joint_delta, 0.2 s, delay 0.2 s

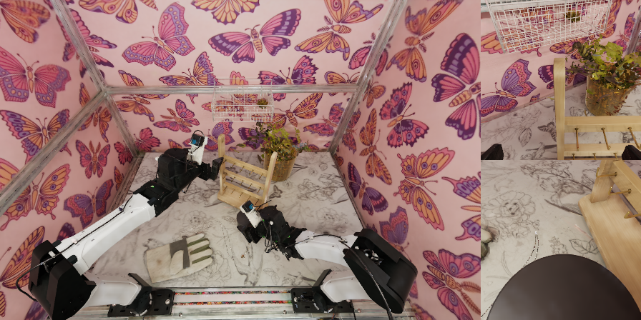R joints 44 77 24 19 -4 -2, 251 -53 92, 56 61 -56, 74 -68 -1, 70. L joints -33 76 64 -1 -4 1, 384 76 337, 86 -46 -23, -48 -88 -3, 91. Camera -129 -28 851, 69 -1 -72, -1 -100 0

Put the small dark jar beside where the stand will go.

R546664628571528515489
